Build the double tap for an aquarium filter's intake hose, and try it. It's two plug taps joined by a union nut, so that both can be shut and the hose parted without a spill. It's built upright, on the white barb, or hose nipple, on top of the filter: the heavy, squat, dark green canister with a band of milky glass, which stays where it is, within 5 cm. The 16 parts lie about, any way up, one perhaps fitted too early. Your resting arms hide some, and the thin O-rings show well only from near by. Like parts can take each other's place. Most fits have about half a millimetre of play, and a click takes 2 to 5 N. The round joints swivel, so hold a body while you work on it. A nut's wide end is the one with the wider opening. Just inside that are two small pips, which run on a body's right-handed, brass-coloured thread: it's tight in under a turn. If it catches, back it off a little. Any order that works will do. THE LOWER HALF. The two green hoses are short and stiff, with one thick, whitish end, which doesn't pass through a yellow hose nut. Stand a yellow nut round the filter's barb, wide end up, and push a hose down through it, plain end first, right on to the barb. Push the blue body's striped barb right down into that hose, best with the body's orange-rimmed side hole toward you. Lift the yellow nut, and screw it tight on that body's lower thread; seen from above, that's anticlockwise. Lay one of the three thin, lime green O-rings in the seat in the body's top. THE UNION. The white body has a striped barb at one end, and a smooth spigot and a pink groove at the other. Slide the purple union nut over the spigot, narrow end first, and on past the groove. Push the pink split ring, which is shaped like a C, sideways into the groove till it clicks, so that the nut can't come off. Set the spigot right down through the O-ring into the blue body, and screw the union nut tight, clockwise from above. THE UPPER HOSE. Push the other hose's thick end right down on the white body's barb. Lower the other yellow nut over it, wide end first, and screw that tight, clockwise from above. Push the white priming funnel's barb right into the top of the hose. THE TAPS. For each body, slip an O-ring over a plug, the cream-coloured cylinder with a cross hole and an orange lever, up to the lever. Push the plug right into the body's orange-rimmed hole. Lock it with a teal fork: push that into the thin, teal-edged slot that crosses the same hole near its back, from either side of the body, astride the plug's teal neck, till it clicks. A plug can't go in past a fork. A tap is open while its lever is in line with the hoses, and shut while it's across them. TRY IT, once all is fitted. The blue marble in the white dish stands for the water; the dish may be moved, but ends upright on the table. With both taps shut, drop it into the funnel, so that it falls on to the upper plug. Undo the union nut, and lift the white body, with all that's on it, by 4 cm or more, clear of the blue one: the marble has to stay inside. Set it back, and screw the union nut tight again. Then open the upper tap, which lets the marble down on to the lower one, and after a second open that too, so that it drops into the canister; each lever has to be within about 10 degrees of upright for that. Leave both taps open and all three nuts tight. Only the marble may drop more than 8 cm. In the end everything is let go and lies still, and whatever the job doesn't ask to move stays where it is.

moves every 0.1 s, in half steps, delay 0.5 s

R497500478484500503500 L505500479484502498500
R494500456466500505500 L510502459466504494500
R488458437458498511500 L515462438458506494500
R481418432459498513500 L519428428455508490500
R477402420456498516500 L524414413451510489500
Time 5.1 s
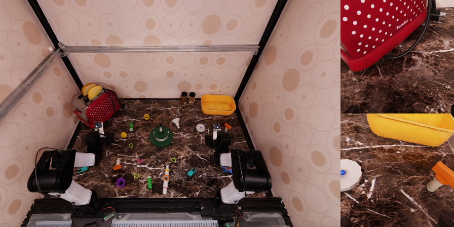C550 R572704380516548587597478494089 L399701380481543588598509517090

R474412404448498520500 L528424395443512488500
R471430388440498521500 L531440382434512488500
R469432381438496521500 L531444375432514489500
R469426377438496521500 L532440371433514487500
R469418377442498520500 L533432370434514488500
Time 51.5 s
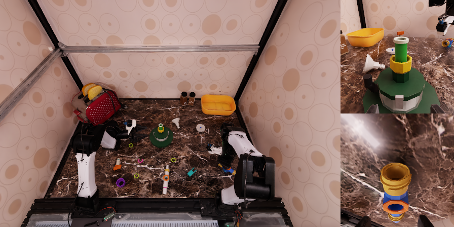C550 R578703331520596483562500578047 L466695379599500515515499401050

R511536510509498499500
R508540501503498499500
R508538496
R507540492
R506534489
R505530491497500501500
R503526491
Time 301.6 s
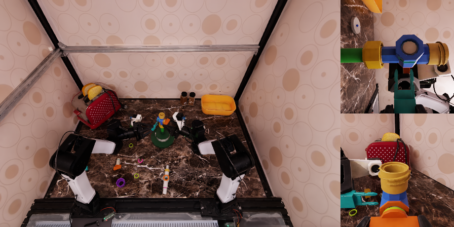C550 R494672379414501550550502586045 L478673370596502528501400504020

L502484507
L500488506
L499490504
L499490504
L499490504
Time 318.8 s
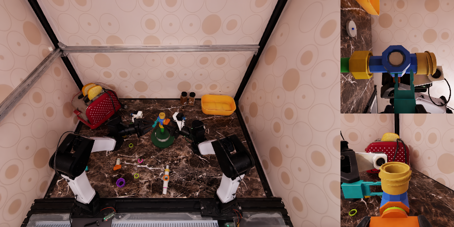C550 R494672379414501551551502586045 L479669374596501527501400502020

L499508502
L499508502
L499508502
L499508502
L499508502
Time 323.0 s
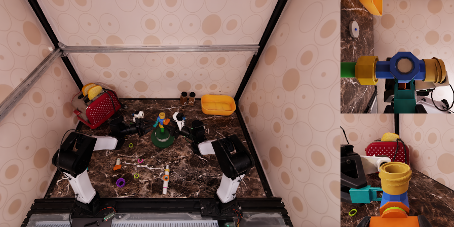C550 R494672379414501551551502586045 L480671375596502527501400504020

R476500471500482500490 L491500526504484501490
R476500471500482500490 L489500526504484501490
R476500471500484500490 L488498528504484501490
R480500474500486500490 L494500523504490501490
R483500477500488500490 L499502521504494501490
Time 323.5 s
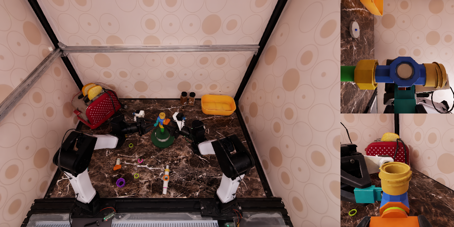C550 R494672379414501551551502586045 L481671377596503527502400505020

R484500480500488500490 L500502517
R489500483500490500490 L503500516504496501490
R492500487500492500490 L503500516
R493500489500494500490 L503500516
R491500488500492500490 L500502511
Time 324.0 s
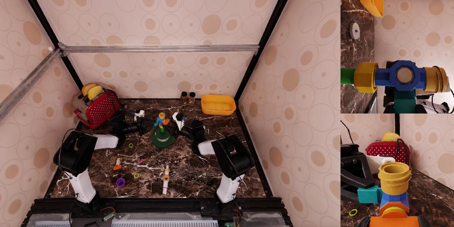C550 R494672379414501550550502586045 L481671377596503528502400505020

R492500487500492500490 L499502508
R492500487500492500490 L499500510
R492500487500492500490 L499500510
R492500487500492500490 L499500510
R492500487500492500490 L499500510
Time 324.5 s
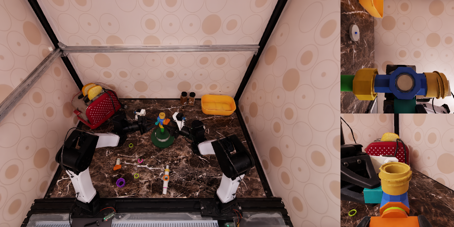C550 R494672379414501551551502586045 L482671379596503527502400505020

R492500487500492500490 L499500510
R492500487500492500490 L499500508
R492500487500492500490 L499500508
R491500488500492500490 L497500509
R491500488500492500490 L497500509
R491500488500492500490 L499500508
R493500489500494500490 L499500508
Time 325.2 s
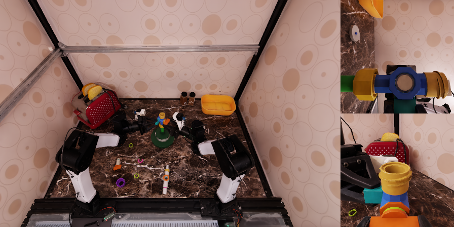C550 R494672379414501551551502586045 L482671379596503527502400504020

R493500489500494500490 L499500508
R493500489500494500490 L497500509
R493500489500494500490 L497500508
R493500489500494500490 L499500508
R493500489 L499500508
R493500489 L499500508
R493500489 L497500509
R493500489 L497500509
R499500497500498500490 L499500504500498500490
R504500506500504500490 L501500498500500500490
R504500506 L500500500500500500514
R505500504 L498502499500500500512
R504500506 L498500499500500500509
R508500513500508500490 L500490494
R508498513500508500490 L500490494
R508498513500508500490 L500490494
R508500513500508500490 L500490494
R508500513500508500490 L500490494
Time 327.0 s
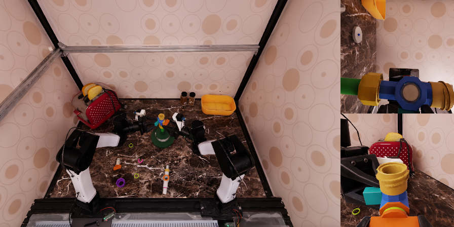C550 R493672378412501548548502588045 L482673380596504529503400505032

R508498513500508500490 L486490487504506499500
R508498513500508500490 L471490481506508500500
R508498513500508500490 L457502472506506506508
R508500513500508500490 L447512463508506513508
R508498513500508500490 L454512450514508520500
R509498512500508500490 L464500445524512523500
R507498511500508500490 L467500444529514525500
R507500511500506500490 L465508441528514529500
R506500508 L460516439527514531500
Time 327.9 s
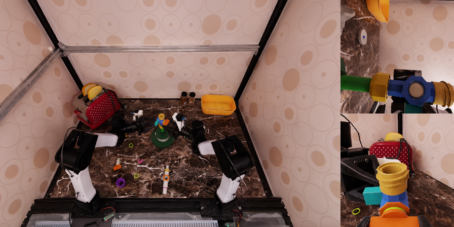C550 R493672378412501548548502588045 L478676380595508531506400508037

R504498508 L457518441528512535500
R504498506 L455520442531512538500
R502498505 L451522445534512542500
R502498505 L451526447534512543500
R502498505 L449528451534510543500
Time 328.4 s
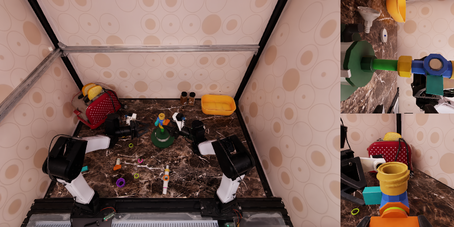C550 R494672379413501549549502587045 L469681374592522532523403501039

R502498505 L452528456535510544500
L453526460535510544500
L452524466535510544500
L452520473535508544500
L454520480537508545500
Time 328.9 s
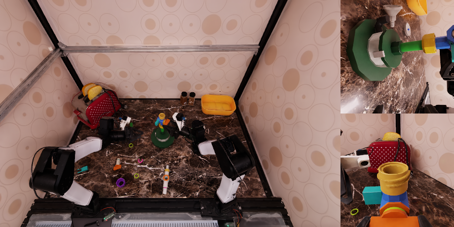C550 R494672379413501550550502587045 L459686367585541533548413486039

L457518485538506543500
L461516491538506543500
L464516494538506543500
L466512499537506540500
L470508502537506538500
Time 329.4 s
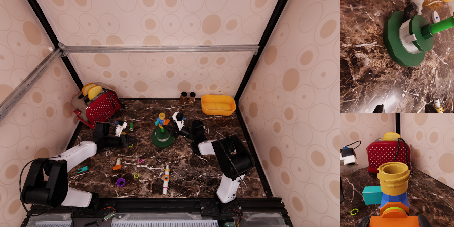C550 R494672379413501550550502587045 L450693361571559539570434472039

L477504507537508534500
L482498510536508532500
L487494514535508527500
L490492516534506525500
L492490516533506522500
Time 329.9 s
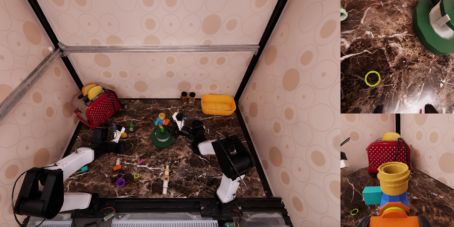C550 R494672379413501550550502587045 L441700358552571548585462463039

L495488520531506519500
L501486522529506514500
L505486523526506509500
L510486520522506503500
L513490517517506500500
